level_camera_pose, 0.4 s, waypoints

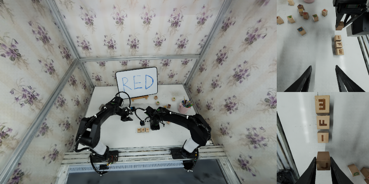R 117 840 334, -10 99 -2, -3 1 100, 29. L -60 793 407, 70 72 2, 4 -2 -100, 52. Camera 910, 0 76 66, 100 0 0
R529710334490599498497501600029 L485698352570572502504498400052

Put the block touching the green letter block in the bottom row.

R528713334490599499499501600000 L485698352570571502504498400052
